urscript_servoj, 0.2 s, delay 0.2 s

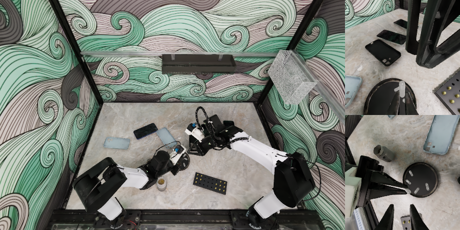R joints 32 92 66 -37 -34 -6, 270 -28 158, 4 67 -74, 73 -53 -44, 23. L joints -46 90 24 40 3 2, 263 11 98, 58 -70 -42, -77 -64 -1, 10. Camera -135 62 908, 64 0 -77, 0 -100 0
servoj([0.5501, 1.6140, 1.1588, -0.6433, -0.5915, -0.0965]) # right
rq_move(193) # right
servoj([-0.8049, 1.5697, 0.4225, 0.6982, 0.0579, 0.0308]) # left
rq_move(229) # left

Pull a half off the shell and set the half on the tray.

servoj([0.5694, 1.6586, 1.2219, -0.6965, -0.5704, -0.1326]) # right
rq_move(194) # right
servoj([-0.8428, 1.6319, 0.3421, 1.0405, 0.0147, 0.0112]) # left
rq_move(236) # left
